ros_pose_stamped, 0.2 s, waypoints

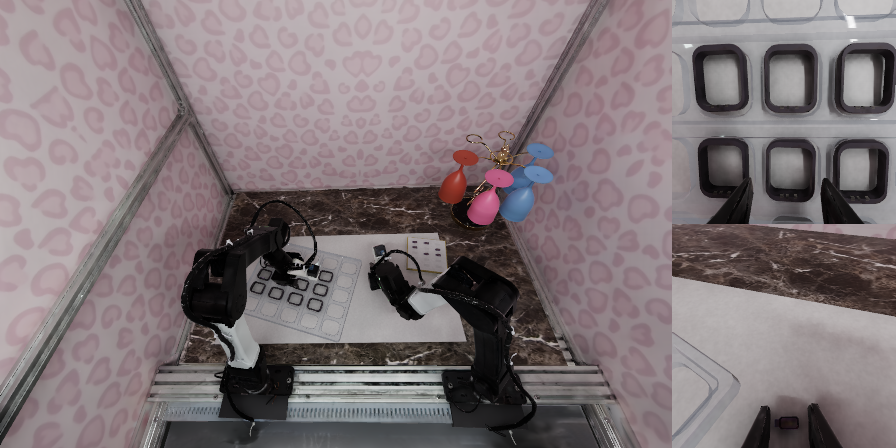R 361 -40 24, 83 27 -49, 31 -95 1, 27. L 294 221 38, -7 -33 -94, -96 26 -2, 48. Camera -117 36 887, 60 6 -79, 4 -100 -5
right_pose: {position: {x: 0.3614, y: -0.0397, z: 0.0238}, orientation: {x: -0.852, y: -0.140, z: -0.500, w: 0.074}}
right_gripper: {position: 0.0273}
left_pose: {position: {x: 0.2940, y: 0.2209, z: 0.0383}, orientation: {x: 0.596, y: -0.785, z: 0.113, w: 0.128}}
left_gripper: {position: 0.0479}

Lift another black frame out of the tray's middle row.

right_pose: {position: {x: 0.3615, y: -0.0395, z: 0.0202}, orientation: {x: -0.852, y: -0.141, z: -0.499, w: 0.073}}
right_gripper: {position: 0.0297}
left_pose: {position: {x: 0.2940, y: 0.2209, z: 0.0383}, orientation: {x: 0.595, y: -0.785, z: 0.113, w: 0.128}}
